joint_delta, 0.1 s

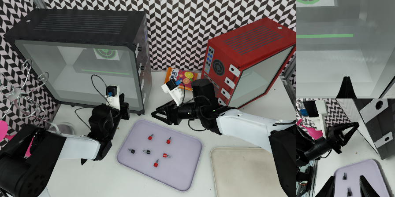R joints 25 109 67 13 -51 11, 384 28 163, 16 93 -32, 78 -32 -55, 40. L joints -20 106 40 60 -11 -1, 470 169 151, 98 -16 -12, -16 -99 0, 0. Camera 2 -2 725, 62 9 -78, 5 -100 -8

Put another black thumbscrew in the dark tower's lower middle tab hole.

R524457425500546399499 L499504506499497501500
